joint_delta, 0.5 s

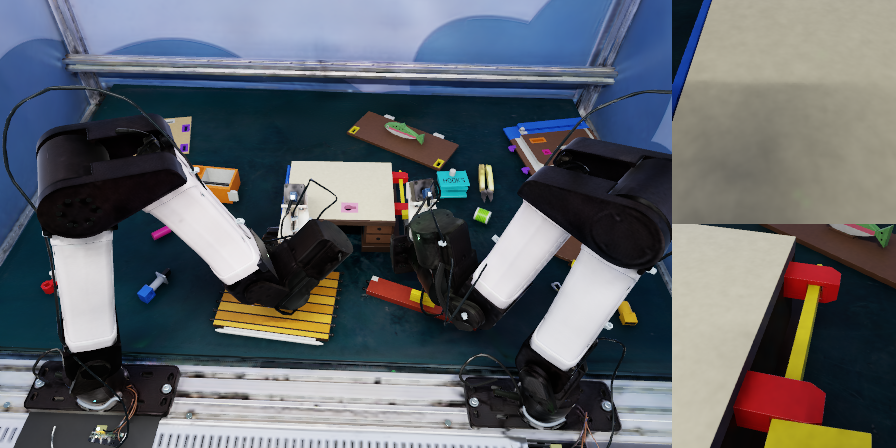R joints 46 91 10 58 32 11, 280 -136 57, 91 20 -35, 22 -97 3, 0. L joints -65 106 37 24 -57 -41, 273 49 40, 92 1 -40, 1 -100 0, 51. Camera -296 -34 686, 67 3 -74, 4 -100 0

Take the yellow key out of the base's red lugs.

R510483490483508504500 L501499501499500501517
